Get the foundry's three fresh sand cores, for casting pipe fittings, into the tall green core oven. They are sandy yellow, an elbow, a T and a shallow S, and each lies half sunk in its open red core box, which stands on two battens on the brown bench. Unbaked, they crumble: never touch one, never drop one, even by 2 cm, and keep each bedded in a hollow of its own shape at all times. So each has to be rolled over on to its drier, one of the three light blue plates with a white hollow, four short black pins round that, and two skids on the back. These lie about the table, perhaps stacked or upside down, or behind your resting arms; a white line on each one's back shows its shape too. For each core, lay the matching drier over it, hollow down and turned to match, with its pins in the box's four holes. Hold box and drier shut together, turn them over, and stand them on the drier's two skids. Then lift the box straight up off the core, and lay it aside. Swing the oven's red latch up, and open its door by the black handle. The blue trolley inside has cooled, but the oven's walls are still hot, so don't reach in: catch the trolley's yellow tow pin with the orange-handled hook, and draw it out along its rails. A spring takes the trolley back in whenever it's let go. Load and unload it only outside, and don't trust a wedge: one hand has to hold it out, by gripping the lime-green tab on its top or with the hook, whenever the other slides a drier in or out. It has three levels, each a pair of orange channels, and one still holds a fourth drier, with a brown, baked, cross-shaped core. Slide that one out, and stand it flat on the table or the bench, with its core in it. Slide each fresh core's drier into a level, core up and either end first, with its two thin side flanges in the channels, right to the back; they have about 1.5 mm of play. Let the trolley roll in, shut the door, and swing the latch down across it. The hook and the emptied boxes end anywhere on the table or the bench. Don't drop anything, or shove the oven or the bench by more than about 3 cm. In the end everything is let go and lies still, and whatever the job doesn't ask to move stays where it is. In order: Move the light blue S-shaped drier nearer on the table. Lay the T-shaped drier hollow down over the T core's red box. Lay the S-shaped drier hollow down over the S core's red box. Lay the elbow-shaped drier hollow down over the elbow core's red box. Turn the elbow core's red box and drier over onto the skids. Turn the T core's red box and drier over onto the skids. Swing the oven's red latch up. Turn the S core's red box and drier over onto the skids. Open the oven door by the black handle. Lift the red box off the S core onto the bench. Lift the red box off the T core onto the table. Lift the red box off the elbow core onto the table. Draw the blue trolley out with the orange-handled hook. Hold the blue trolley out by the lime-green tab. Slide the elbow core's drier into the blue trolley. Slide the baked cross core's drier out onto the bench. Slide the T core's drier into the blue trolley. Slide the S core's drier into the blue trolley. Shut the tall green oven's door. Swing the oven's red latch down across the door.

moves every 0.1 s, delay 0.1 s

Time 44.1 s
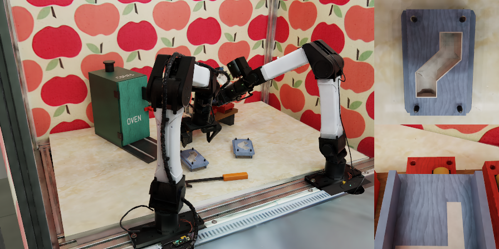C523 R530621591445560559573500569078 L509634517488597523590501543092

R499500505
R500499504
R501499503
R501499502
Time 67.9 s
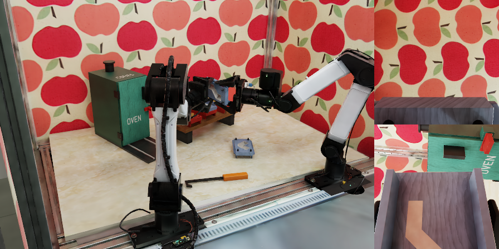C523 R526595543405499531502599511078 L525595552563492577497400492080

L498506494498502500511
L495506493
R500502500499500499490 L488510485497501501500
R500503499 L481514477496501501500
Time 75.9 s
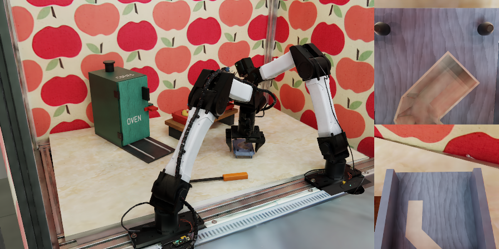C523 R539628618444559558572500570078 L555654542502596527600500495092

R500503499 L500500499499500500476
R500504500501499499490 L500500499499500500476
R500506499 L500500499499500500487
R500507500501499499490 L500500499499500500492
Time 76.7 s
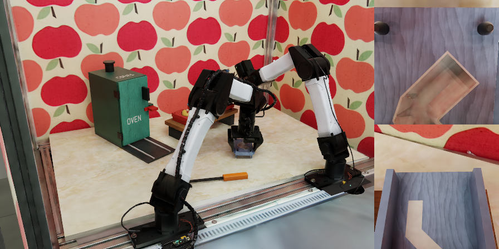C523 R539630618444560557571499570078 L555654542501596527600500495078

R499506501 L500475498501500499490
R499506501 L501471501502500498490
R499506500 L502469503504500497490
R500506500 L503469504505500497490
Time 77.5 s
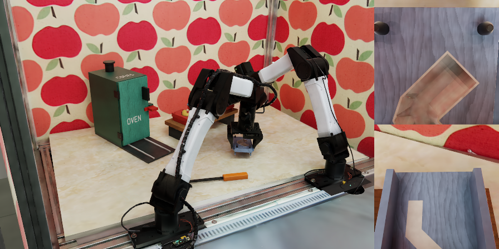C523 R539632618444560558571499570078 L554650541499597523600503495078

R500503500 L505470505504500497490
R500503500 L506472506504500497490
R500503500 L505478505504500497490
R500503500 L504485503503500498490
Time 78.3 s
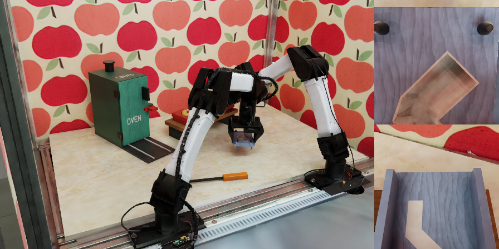C523 R539632618444559558571499570078 L554645541499597524600502495078

R500504499 L504489503503500498490
R500504499 L503490502503500498490
R500503499 L501492502
R500503499 L501492502
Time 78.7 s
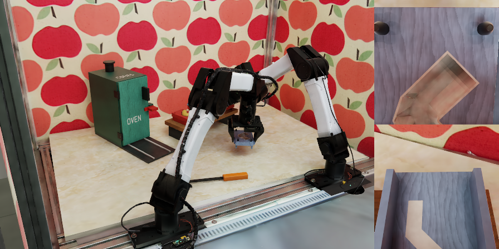C523 R539632618444559558571499570078 L555644542500597525600502495078

R500503499 L501492502
R500503499 L501493501
R500503499 L501494501
R500503499 L500498500
R500503499 L499502499
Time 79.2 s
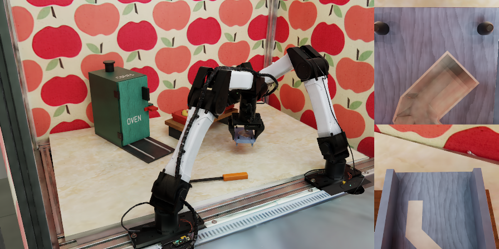C523 R539632618444559558571499570078 L555641543501596527600500495078

R500503499 L499504499
R500503499 L499504498
R501503499 L499504498
R501503499 L499503499
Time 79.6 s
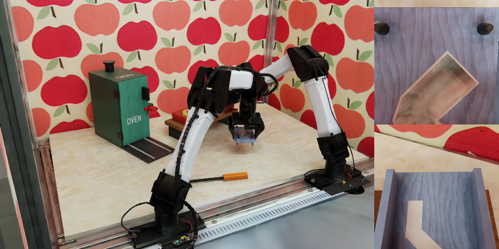C523 R539632618444559558571499570078 L555641543501596527600500495077

R500503499 L499502499
R501503499
R501503499
R500502499
R498492501501499501514 L501496503505502500490
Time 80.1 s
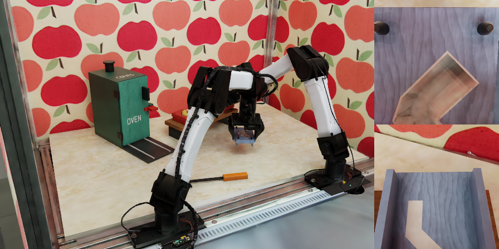C523 R539632618444559558571499570078 L555642542501596527600500495077

R495481503504499504500 L502490507510504500490
R496476501504498505512 L499485509515506502490
R498466499504497506500 L497477513520508504490
R502463498504498506500 L495472514523510506490
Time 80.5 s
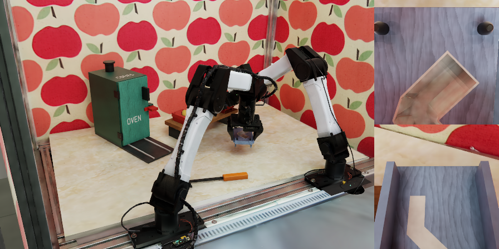C523 R538634618443560557570499571092 L554642542501595532600502493077

R506461497503499505500 L492470515526512507490
R513455490503499505500 L490470516527513509490
R519445483503499505500 L490469516528513509490
R523436476502499506500 L489467519528513509490
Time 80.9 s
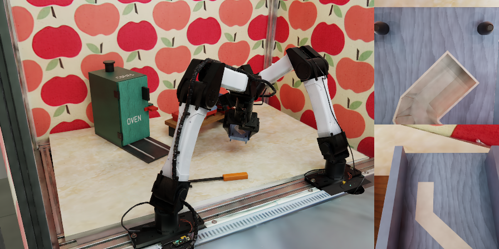C523 R540635615443562554569501572092 L549636542500587549598510482077

R524432473500500507500 L488465521528512509490
R516443481500500507500 L493470520523509506490
R510450481495499508500 L494469519524509506490
R505456480489499509500 L492469518525510506490
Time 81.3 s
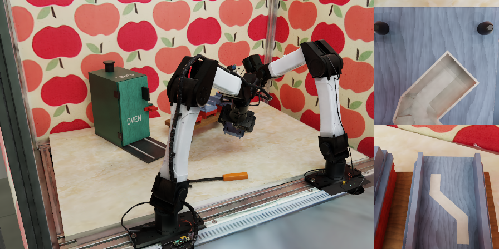C523 R545623608441561553568503573092 L546630543501576565594522472077

R504455472482499511500 L488467515526511508490
R503444468480500514500 L487461516528512508490
R504438464478500515500 L489457518530513506490
R504439460477500516500 L491457517531514506490
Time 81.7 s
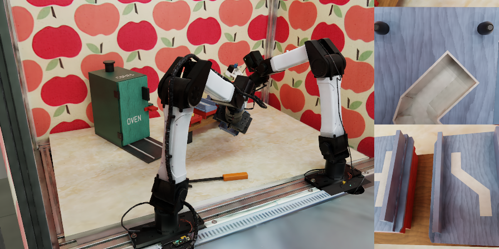C523 R545620600438568540567520571092 L541627543505564577587535465077

R505443459475500515500 L492457515531515506490
R505447456474500515500 L494455514531516506490
R505447456473499515500 L495453513531517507490
R506447456473499515500 L495450512532517507490
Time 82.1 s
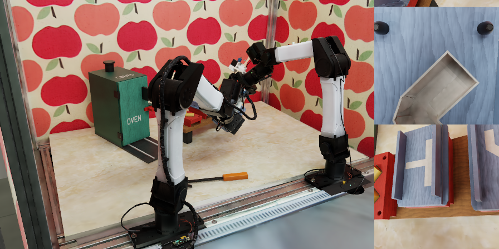C523 R545613592432569525565541564092 L537622544511550586579548462077

R506445456474499515500 L495450510533518507490
R506445455474499515500 L494452508533518508490
R506444454474499515500 L494453506532518508490
R506444454474499515500 L494452505532517509490
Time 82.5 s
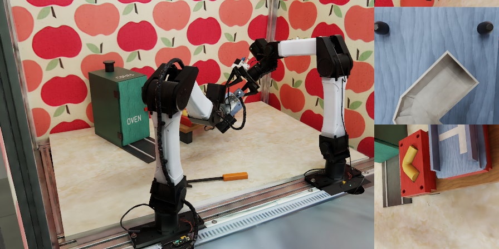C523 R545607582426567507560562550092 L532617545521532592568562462077

R506445454473499515500 L494453504532518509490
R507446453473498515500 L494454503532518510490
R507448452472498515500 L494455501531518510490
R507449451472498514500 L494456499531518510490
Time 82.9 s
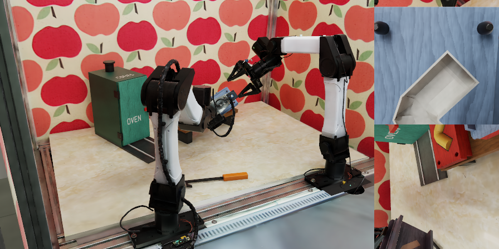C523 R545600571420559490554579531092 L526611546532517593556576467077

R506454453474498513500 L495462499529517509490
R506461455474498511500 L496469498526516509490
R506468462477498509500 L497479500520512508490
R505471469480499509500 L497487500515509507490
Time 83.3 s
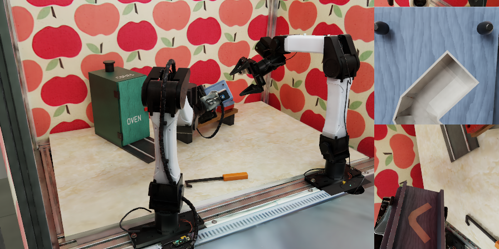C523 R546594560415546475546589508092 L521602548544498590545587479077

R500475473485499508500 L500490500512507504490
R496477474488499507500 L502492500509505502490
R492476478493499508500 L503494501507504501490
R492475482496500508500 L502494501506502500490
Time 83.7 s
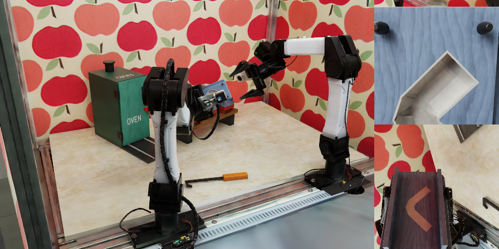C523 R544595555414540468545589493092 L521601548549494587541590483077

R493474485499500507500 L501494501506502500490
R495473488500500507500 L500495502505501500490
R497475489500500506500 L500495501505501500490
R499478488499500505500 L499494501504501500490
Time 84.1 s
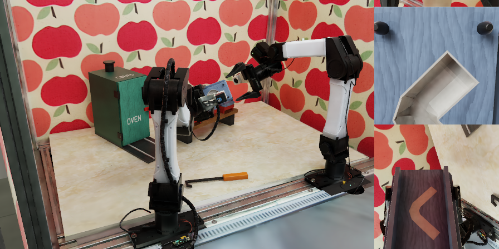C523 R541595552414538467544589489092 L521601548550493586540590484077

R500479487499500504500 L499493500504500500490
R500479487499500504500 L499495500
R502478489500500505500 L500498501
R504477492501500505500
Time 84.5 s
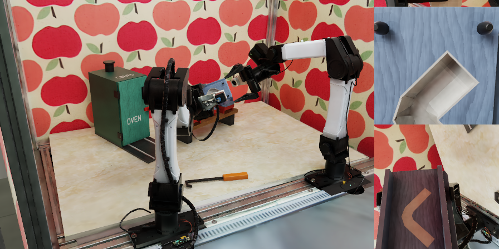C523 R539596550414537466544589486092 L521599548551489585540591487077

R505477493502500505500
R505476493503500505500
R505476493503500505500
R505476493503500505500
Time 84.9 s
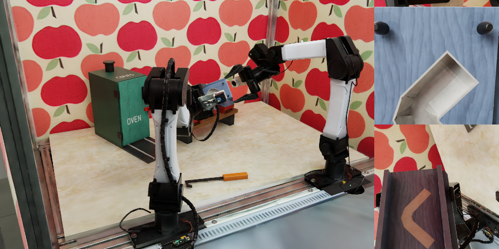C523 R539596550414537466544589485092 L521599548551489585540591487077

R504479494502499504500
R503486496501499503500
R501493499
R500496499
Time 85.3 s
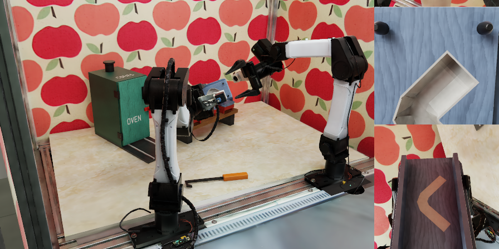C523 R540591548413535467541590488092 L521599548551489585540591487077

R500496499
R500497500
hold
hold
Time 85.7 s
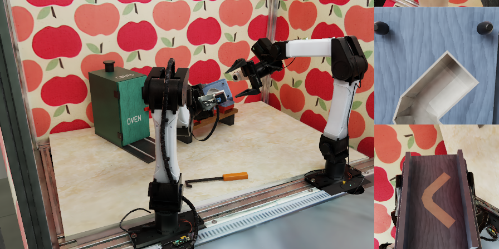C523 R540590548412534466540591487092 L521599548551489585540591487077

hold
R500502500
hold
hold
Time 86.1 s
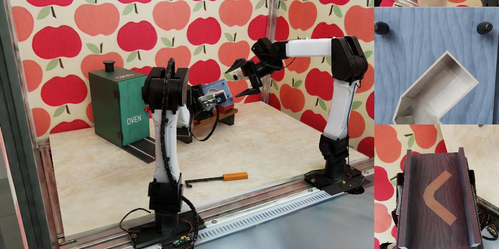C523 R540590548413534466540591487092 L521600548551490586540591487077

hold
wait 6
R492503501502499502500
R484504501504499505500
R477508499504498505500
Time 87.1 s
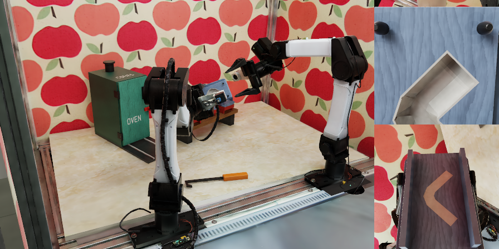C523 R539589548412534466539591489092 L521600548551490586540591487077

R473511496502498504500
R478508499501500503500
R480509501
R482510502499503500500
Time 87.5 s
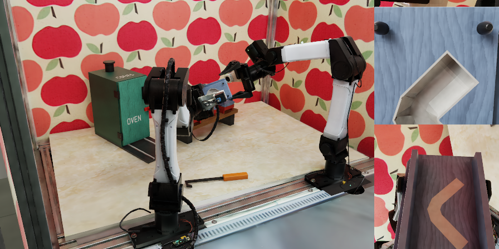C523 R533591545412530463535593493092 L521600548551490586540591487077

R482510501499503499500
R484511502499503498500
R486511499498503497500
R487511497497502497500
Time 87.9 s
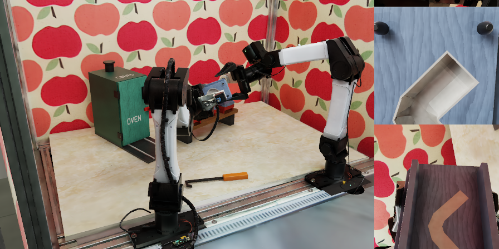C523 R529592545412530464534594493092 L521600548551490586540591487077

R488511494497501497500
R488511492496500497500
R488512489495499497500
R489511489495498497500
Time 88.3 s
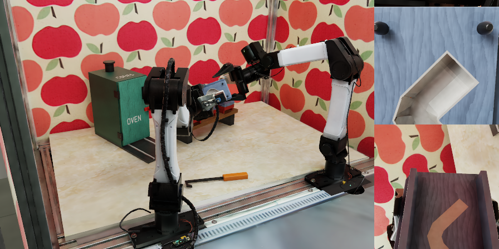C523 R528593546411531466535593492092 L520600548550490586540591487077

R491511488495498497500 L501498499
R492509488495497497500 L502497499
R493508488495497498500 L502497499
R494508488495497498500 L502497498
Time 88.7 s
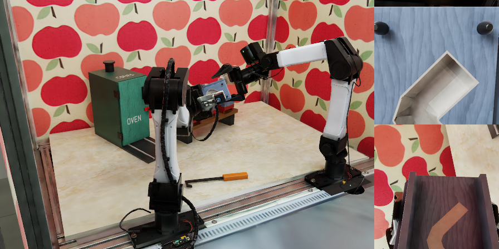C523 R527594546411531467535593492092 L520600548550491586540591486077

R494508487495497498500 L502496498
R494508487495497498500 L502497498
R494508487495497498500 L502497498
R494508487495497498500 L502497498
R503498488495496499500 L502497498
R511489488496495500500 L502497498
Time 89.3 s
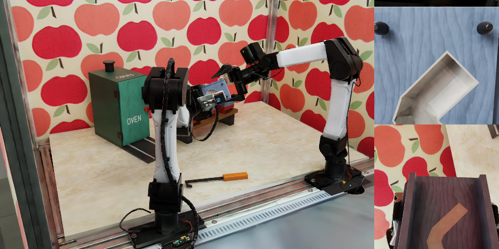C523 R527594546411531467535593491092 L520600548550491586540591486077

R517487490495495500500 L502497498
R522485493495496500500 L500496499
R523483497498497501500 L497497500
R522481504 L498498500
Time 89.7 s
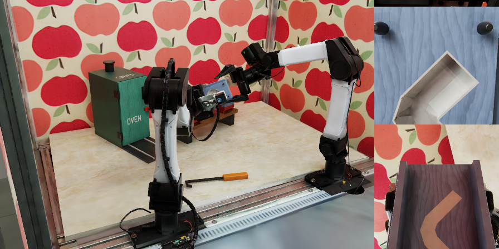C523 R530594545413531462537592488092 L521600548551491585540591486077

R515483504503499503500 L499498500
R509486502505499504500
R500494498504499502500
R495499497503500501500
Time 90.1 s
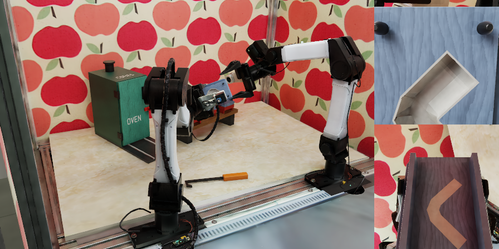C523 R534591547412530463536593489092 L521600548551490586540591487077

R493501497
R492504499
R494505500
R494507501500503498500
